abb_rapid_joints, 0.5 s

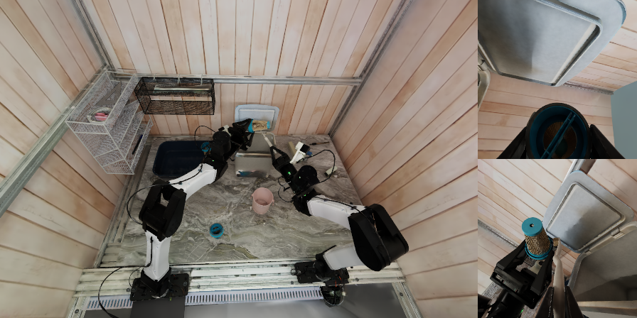R joints 20 83 35 58 -3 57, 408 -151 274, 91 38 15, 33 -45 -83, 9. L joints -34 117 88 36 10 -110, 504 -65 315, 72 -69 12, 13 30 95, 56. Camera -92 52 865, 61 -8 -79, -9 -100 3
T_ROB_R: MoveAbsJ [19.7,83.2,35.0,58.2,-3.3,56.9], vmax, fine, tool0;
T_ROB_R: g_MoveTo 8.9;
T_ROB_L: MoveAbsJ [-33.8,117.0,88.3,36.1,9.9,-109.7], vmax, fine, tool0;
T_ROB_L: g_MoveTo 56.4;

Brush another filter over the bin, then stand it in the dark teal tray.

T_ROB_R: MoveAbsJ [18.2,83.0,35.0,62.4,-5.5,60.2], vmax, fine, tool0;
T_ROB_R: g_MoveTo 0.0;
T_ROB_L: MoveAbsJ [-30.7,116.8,88.2,33.8,11.7,-106.3], vmax, fine, tool0;
T_ROB_L: g_MoveTo 15.4;
